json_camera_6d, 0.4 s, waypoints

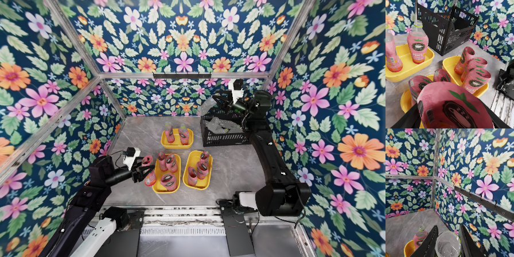R 109 -153 549, -82 -51 28, 58 -71 40, 27. L -212 170 586, 76 -21 61, 64 39 -66, 62. Camera 803, 0 -63 -78
{"right": {"position": [0.109, -0.153, 0.549], "rotation": [0.005, -0.486, -0.874, 0.576, -0.713, 0.400], "gripper": 0.027}, "left": {"position": [-0.212, 0.170, 0.586], "rotation": [0.098, -0.896, -0.434, 0.644, 0.389, -0.659], "gripper": 0.062}}

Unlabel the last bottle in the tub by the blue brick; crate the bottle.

{"right": {"position": [0.179, -0.165, 0.570], "rotation": [0.005, -0.372, -0.928, 0.756, -0.607, 0.247], "gripper": 0.000}, "left": {"position": [-0.199, 0.159, 0.613], "rotation": [0.026, -0.868, -0.497, 0.697, 0.372, -0.613], "gripper": 0.057}}
